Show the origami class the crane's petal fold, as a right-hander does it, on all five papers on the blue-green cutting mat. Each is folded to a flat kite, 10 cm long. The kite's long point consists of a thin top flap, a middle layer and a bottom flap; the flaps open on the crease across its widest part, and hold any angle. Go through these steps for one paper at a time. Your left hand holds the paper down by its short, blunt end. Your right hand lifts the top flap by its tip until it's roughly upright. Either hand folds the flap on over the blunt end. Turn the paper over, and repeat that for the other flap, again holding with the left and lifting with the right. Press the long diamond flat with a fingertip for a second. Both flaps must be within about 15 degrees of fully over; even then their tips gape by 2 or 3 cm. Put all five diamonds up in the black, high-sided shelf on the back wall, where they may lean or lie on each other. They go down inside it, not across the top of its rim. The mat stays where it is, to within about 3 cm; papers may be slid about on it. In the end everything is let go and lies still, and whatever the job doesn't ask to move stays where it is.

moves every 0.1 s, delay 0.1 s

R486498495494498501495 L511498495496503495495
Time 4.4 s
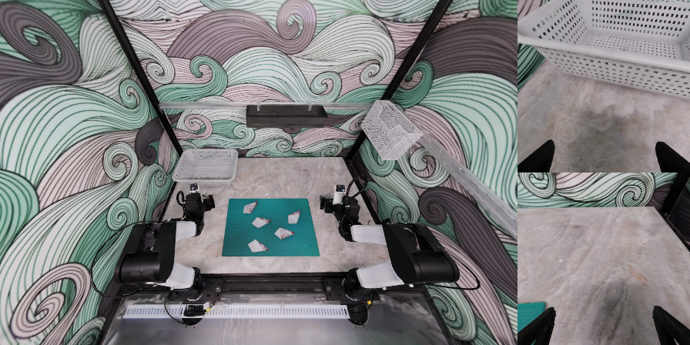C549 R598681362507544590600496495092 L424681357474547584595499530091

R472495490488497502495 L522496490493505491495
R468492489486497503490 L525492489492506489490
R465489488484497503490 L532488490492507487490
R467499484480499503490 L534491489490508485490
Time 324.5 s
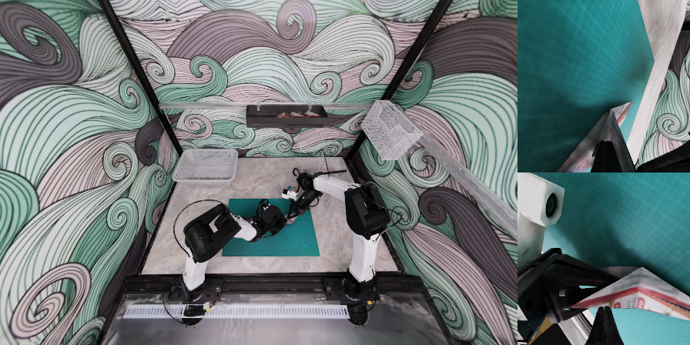C549 R543689337447577465568564537000 L535694333565561545549421536000

R516524512502498501500 L497506498
R509524508503497500500 L496506498
R504521507504497500500 L497506497
R502516506505498500500 L496506498
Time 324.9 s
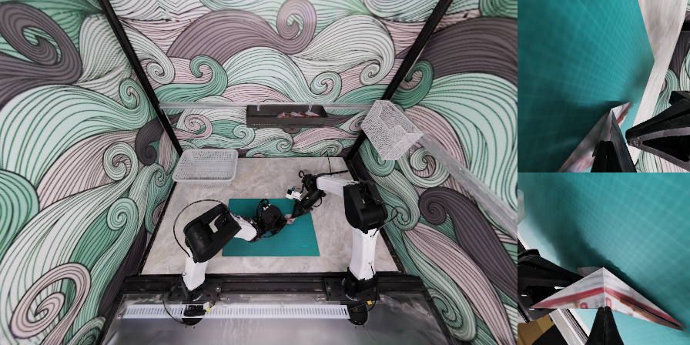C549 R547695339446576464567565536000 L535694333565561545549421536000

R503515504504499500500 L496506498
R503512502 L497500498
R503509502 L497493498
R503507502 L498486499
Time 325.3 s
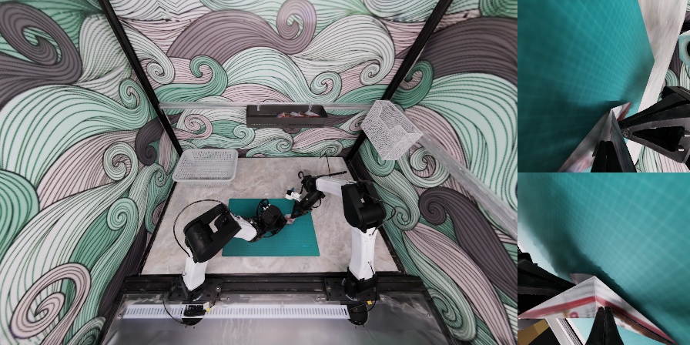C549 R547698340446576466566564538000 L535694333565561545549421536000

R503506502 L498480499
R503505501 L493472496
R503505500 L490465494
R503505500 L489461494503500497500
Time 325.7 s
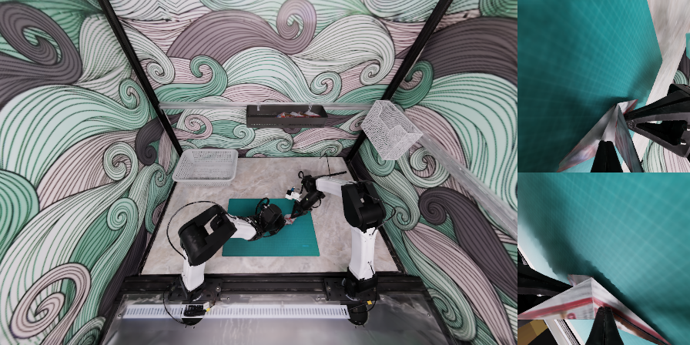C549 R547698340445577466566564539000 L532694331560568542555427541000

R503504500 L499456502506501493500
R503504500 L510446510509501488540
R502504500 L515443513510501487540
R502504500 L516443513511501487530
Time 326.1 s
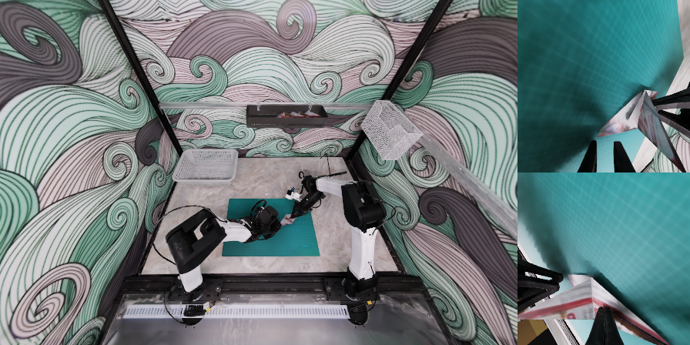C549 R547698340445576466566565539000 L526693326555574538559433545027

R502504500 L515446512510501487507
R502503500 L517446513510501487500
R502503500 L517445514511501487500
R502503500 L518444515511501486500
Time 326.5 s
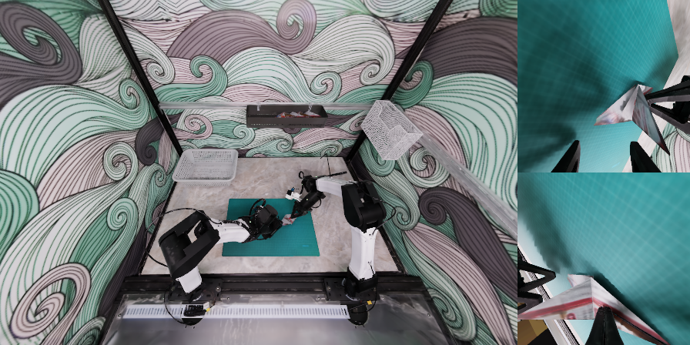C549 R547698340445576466566565539000 L524691325555575537560434545045

R502503500 L519442516512501485500
R502503500 L520444516512501485500
R502503500 L521446517512501485500
R502503500 L521448517512501485500
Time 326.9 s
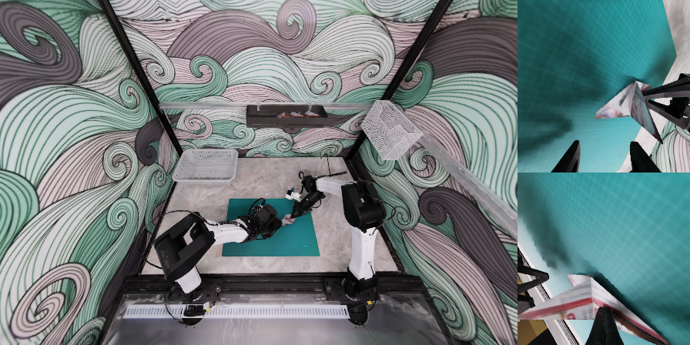C549 R547698340445576466566565539000 L523689324554575537560434546045

R501503500 L522449518512501485500
R502503500 L522449518512501485500
R502503500 L522449518512501485500
R502503500 L522452518511501486500
